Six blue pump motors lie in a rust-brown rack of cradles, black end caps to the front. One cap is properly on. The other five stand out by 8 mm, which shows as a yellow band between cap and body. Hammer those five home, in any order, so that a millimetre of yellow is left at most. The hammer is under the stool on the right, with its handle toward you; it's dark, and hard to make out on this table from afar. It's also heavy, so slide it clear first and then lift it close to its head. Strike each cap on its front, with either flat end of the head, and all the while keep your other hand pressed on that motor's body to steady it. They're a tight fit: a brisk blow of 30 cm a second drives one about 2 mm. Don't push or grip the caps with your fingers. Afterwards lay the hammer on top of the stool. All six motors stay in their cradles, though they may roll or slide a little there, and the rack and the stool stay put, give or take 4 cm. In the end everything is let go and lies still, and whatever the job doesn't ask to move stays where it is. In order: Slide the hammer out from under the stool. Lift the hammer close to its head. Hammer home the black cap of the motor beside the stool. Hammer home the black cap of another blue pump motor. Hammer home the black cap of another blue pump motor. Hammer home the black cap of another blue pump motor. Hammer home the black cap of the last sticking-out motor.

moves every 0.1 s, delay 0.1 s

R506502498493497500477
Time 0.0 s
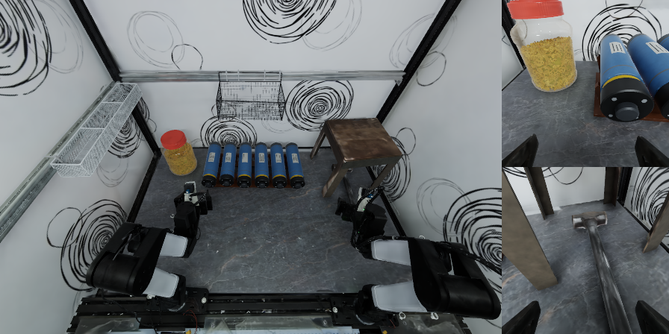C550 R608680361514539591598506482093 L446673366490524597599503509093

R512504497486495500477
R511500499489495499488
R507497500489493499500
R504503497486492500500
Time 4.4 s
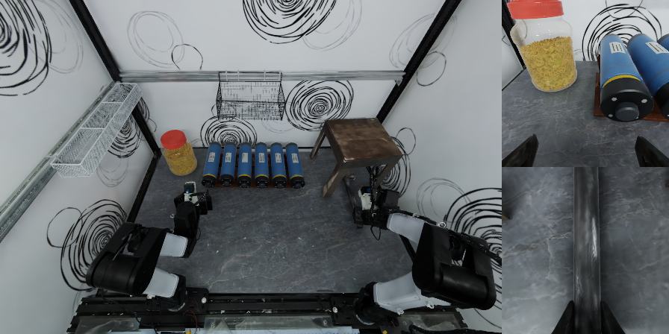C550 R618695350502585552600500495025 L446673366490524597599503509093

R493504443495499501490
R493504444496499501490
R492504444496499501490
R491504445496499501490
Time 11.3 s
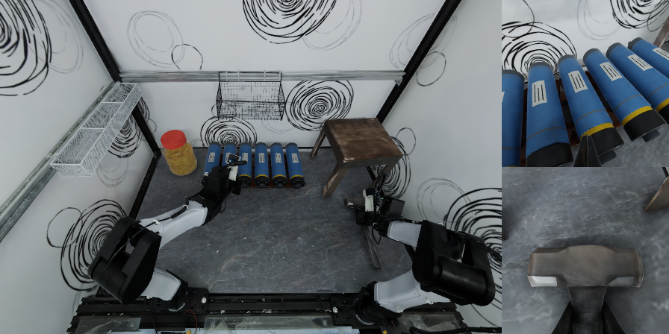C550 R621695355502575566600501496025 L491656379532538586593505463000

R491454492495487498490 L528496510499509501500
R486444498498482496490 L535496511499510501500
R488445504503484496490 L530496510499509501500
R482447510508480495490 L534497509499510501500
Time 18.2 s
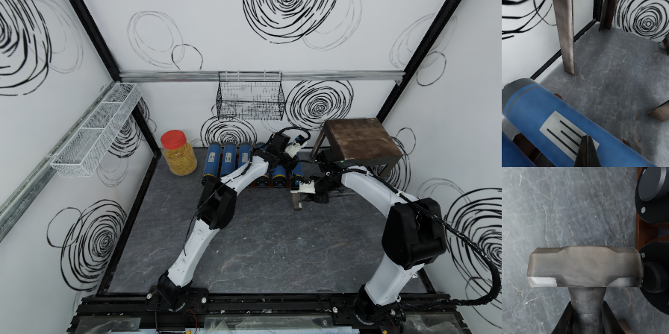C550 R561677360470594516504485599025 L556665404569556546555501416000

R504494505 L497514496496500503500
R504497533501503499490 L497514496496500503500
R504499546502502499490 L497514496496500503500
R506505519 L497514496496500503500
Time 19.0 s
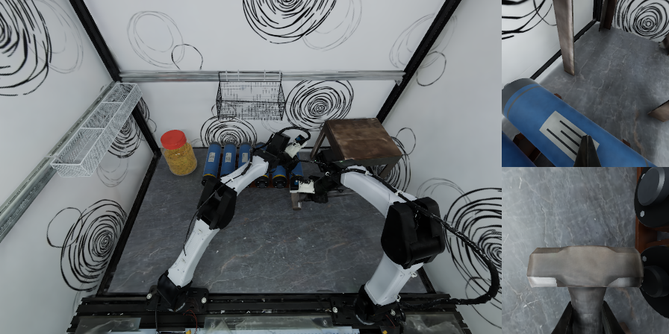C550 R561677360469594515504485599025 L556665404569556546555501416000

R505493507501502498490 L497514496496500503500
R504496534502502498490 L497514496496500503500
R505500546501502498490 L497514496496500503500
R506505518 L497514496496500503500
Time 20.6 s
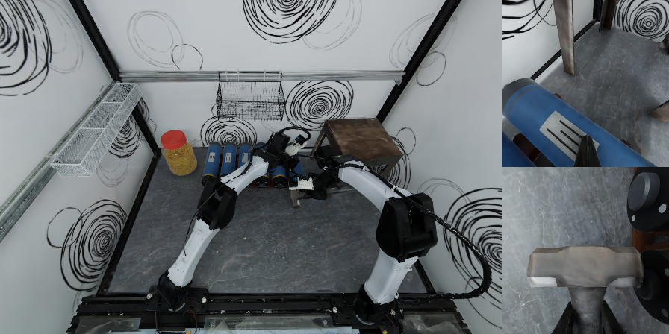C550 R560676364469594513502487599025 L556665404569556546555501417000

R508494479503503498490 L497514495496500503500
R508492479502503498490 L497514496496500503500
R506495481501503498490 L497514496496500503500
R505498482500503498490 L497514495496500503500
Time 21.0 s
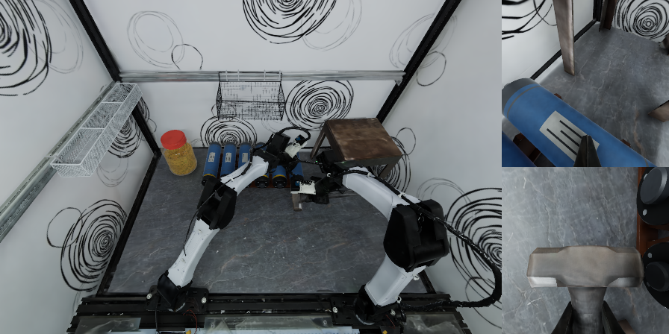C550 R561676360469594516504484599025 L556665404569556546555501417000

R505500482500502497490 L497514496496500503500
R505501481500502497490 L497514496496500503500
R505500482500502497490 L497514496496500503500
R505498486500503497490 L497514496496500503500
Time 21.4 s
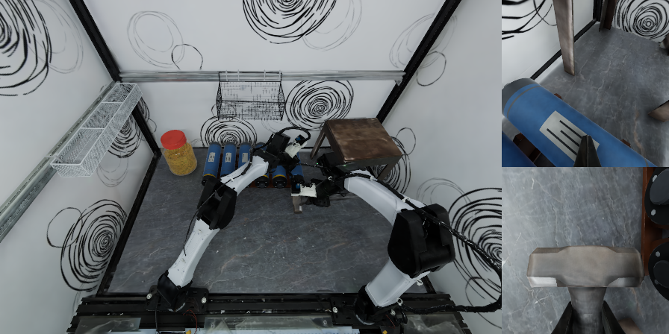C550 R561675357469594516504484599025 L556665404569556546555501417000

R505497490500503498490 L497514496496500503500
R506498491500503498490 L497514496496500503500
R506499491500502497490 L497514496496500503500
R506499491500502497490 L497514496496500503500
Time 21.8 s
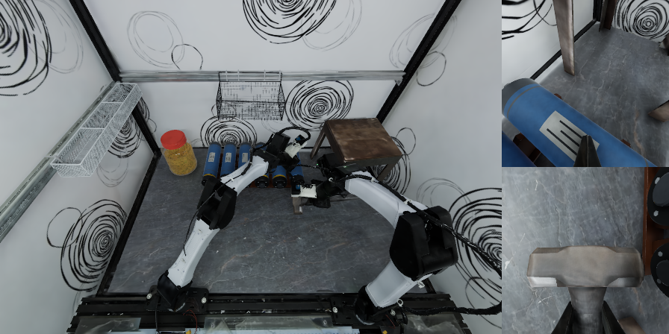C550 R561675356469593516504484599025 L556665404569556546555501417000

R506499491500502497490 L497514496496500503500
R506499491500502497490 L497514496496500503500
R506499492 L497514496496500503500
R504501494 L497514496496500503500
R503503496 L497514495496500503500
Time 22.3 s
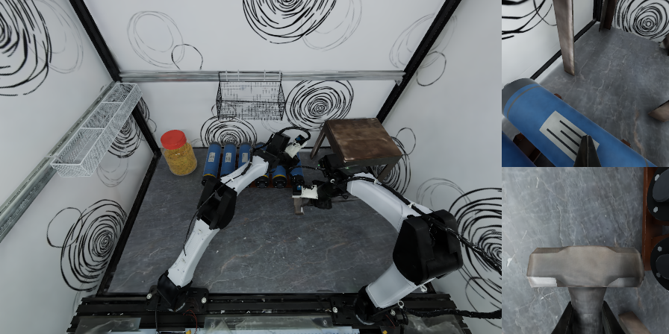C550 R562674355470594518505482598025 L556665404569556546555501416000

R502504497 L497514496496500503500
R501503498 L497514496496500503500
L497514496496500503500
L497514496496500503500
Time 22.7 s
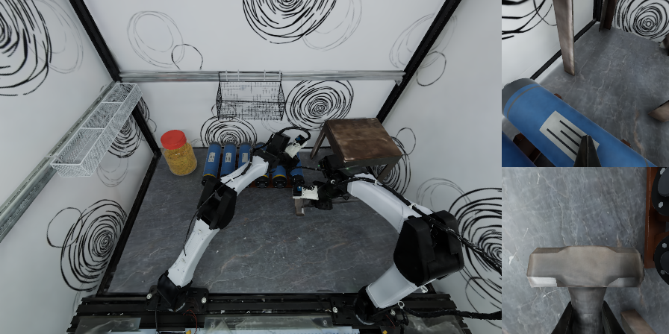C550 R562674354471594518505483598025 L556665404569556546555501416000

L497514495496500503500
R497501500 L497498496499500498500
R494501500 L496484496501500494500
R492501499 L495471496503500491500
R490501500 L483463496502500492500
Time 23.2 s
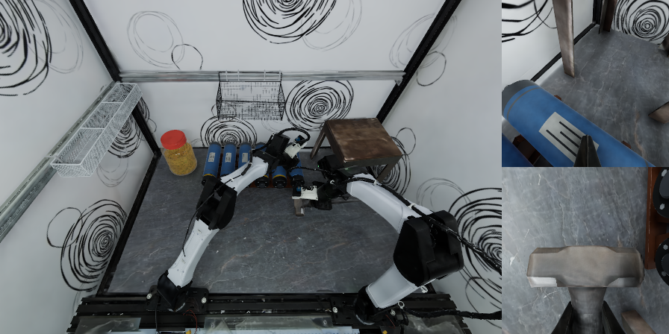C550 R562674354472594517505483598025 L556665404570554547555501416000

R490501501 L472454497502500493500
R493501502 L472454498502500494500
R493501503 L466448502503499494500
R492501504 L462442507505498494500
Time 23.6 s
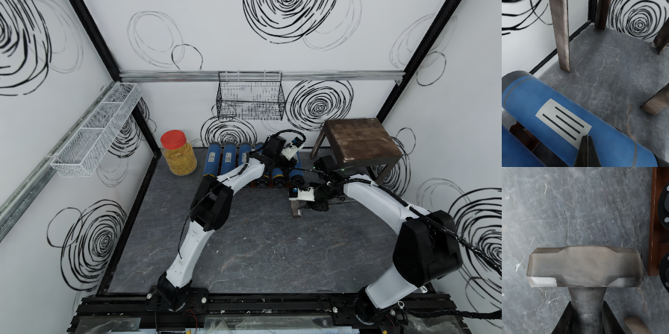C550 R558675352471594516504484599025 L553665400572555543553497415000

R490501504 L456435508507498494500
R491501505 L467430510510498492500
R494501507 L477428510512498491500
R498501508 L488430510513499491500
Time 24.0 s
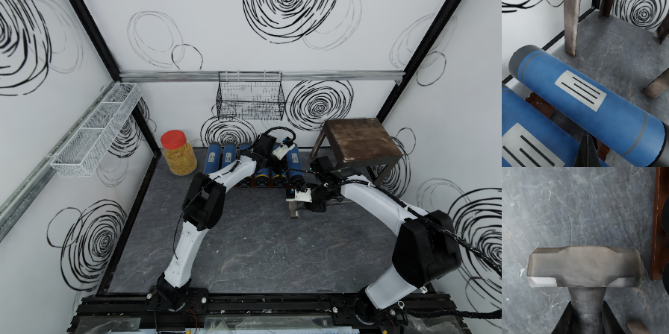C550 R556675351471595516504485599025 L543666400570559540554493416000

R496501509 L482426507514499491500
R496501509 L483426507514499491500
R496501509 L483426508514499490500
R497500509 L487427510515499490500
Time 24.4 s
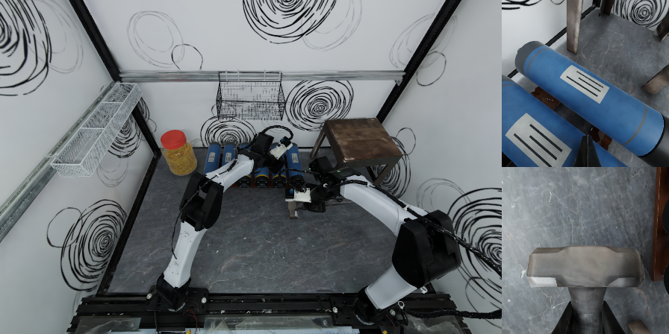C550 R555675351472595516505485599025 L541666399570560539554492416000

R498501509 L491428510515499490500
R498501509 L493428509515499490500
R498501508 L492428509515498490500
R495500507 L491443509515499490500
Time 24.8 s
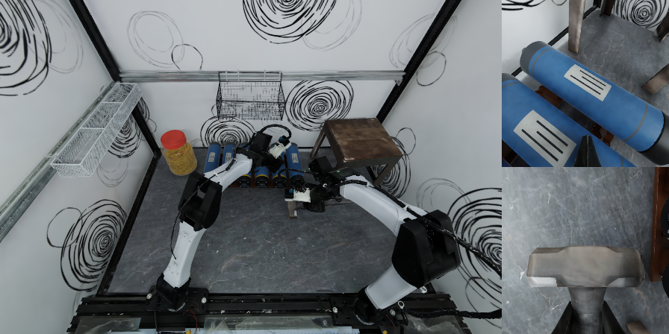C550 R555675352472594516505484599025 L539664400570559539554492416000

R491499505 L492463507513499491500
R488498503 L496486505509500495500
R486498501 L500503503505500500500
R487499500 L503507503503500502500
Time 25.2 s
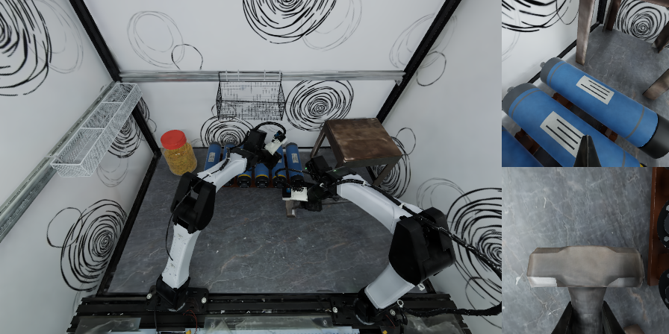C550 R553675353472594517505484599025 L536658401572554544555495416000

R488500500 L503511504502500503500
R489499501 L503518504501500504500
R489499502 L503524504500499505500
R488498502 L502526503499499506500
